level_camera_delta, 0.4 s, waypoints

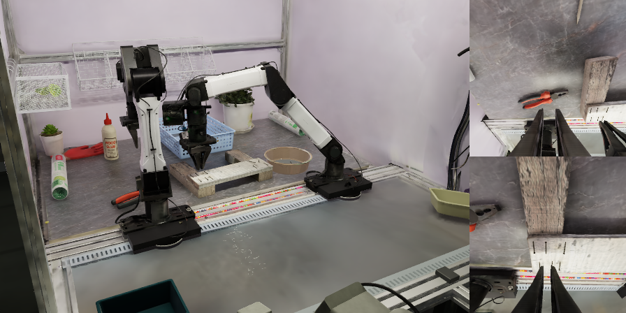R -113 498 1152, 3 100 0, 85 -2 52, 11. L -309 440 1199, 0 100 -1, 91 0 42, 20. Camera 587, 0 38 93, 100 0 0

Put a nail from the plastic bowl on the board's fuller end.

R556464540500500502499 L500500500500500500499
